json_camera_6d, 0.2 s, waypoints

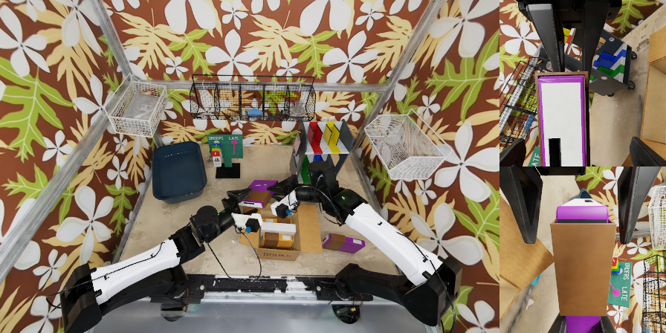R 77 85 707, -84 2 54, -27 -88 -38, 22. L 5 118 697, 75 -45 49, 26 88 40, 82. Camera 880, 1 -63 -77
{"right": {"position": [0.077, 0.085, 0.707], "rotation": [-0.471, 0.471, -0.746, -0.275, -0.882, -0.383], "gripper": 0.022}, "left": {"position": [0.005, 0.118, 0.697], "rotation": [0.609, 0.168, -0.775, 0.264, 0.878, 0.398], "gripper": 0.082}}

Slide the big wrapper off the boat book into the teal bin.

{"right": {"position": [0.077, 0.085, 0.707], "rotation": [-0.469, 0.471, -0.747, -0.276, -0.882, -0.383], "gripper": 0.000}, "left": {"position": [0.005, 0.114, 0.695], "rotation": [0.602, 0.172, -0.780, 0.278, 0.870, 0.406], "gripper": 0.083}}
